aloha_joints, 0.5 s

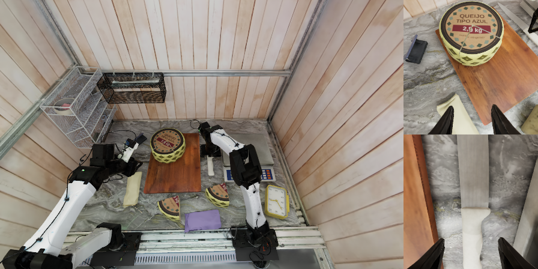R joints 25 126 103 -62 2 23, 405 -127 52, 8 0 -100, 3 -100 0, 62. L joints -6 60 54 -42 15 16, 290 228 206, 61 -33 -72, -47 -88 1, 48. Camera -114 -66 890, 63 -2 -77, -2 -100 0
[-0.110, 1.041, 0.947, -0.733, 0.261, 0.277, 0.50, 0.432, 2.191, 1.794, -1.084, 0.044, 0.398, 0.65]

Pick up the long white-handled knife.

[-0.110, 1.041, 0.947, -0.733, 0.261, 0.277, 0.50, 0.421, 2.249, 1.799, -1.079, 0.022, 0.379, 0.64]
